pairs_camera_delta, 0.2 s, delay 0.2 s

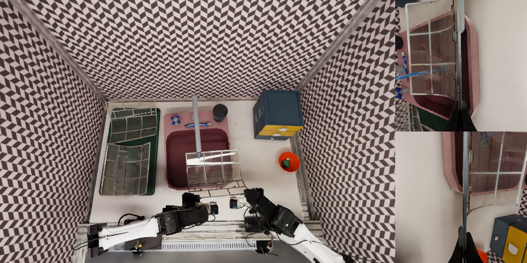R 221 275 927, -25 -16 96, -6 -98 -18, 1. L -1 289 901, 35 -17 92, 3 98 17, 1. Camera 1150, 0 -35 -94

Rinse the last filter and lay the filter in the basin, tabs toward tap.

R: position x=+0 y=+1 z=+1 rotation rx=-0.3 ry=-0.1 rz=+0.0 grip=+39 | L: position x=-1 y=+1 z=+1 rotation rx=-0.1 ry=-0.6 rz=+0.2 grip=-1
